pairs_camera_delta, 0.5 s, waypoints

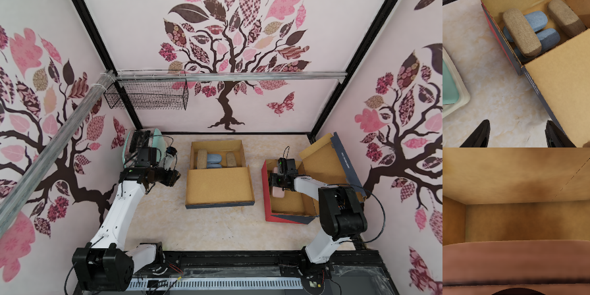R 295 180 973, -8 16 98, 99 14 6, 61. L -216 114 796, 29 9 95, 89 35 -30, 54. Camera 887, 0 -64 -77

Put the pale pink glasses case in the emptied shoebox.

R: position x=+0 y=+1 z=+0 rotation rx=-0.3 ry=-0.4 rz=-0.1 grip=+13 | L: position x=+0 y=+0 z=+0 rotation rx=+0.1 ry=+0.1 rz=+0.0 grip=+1
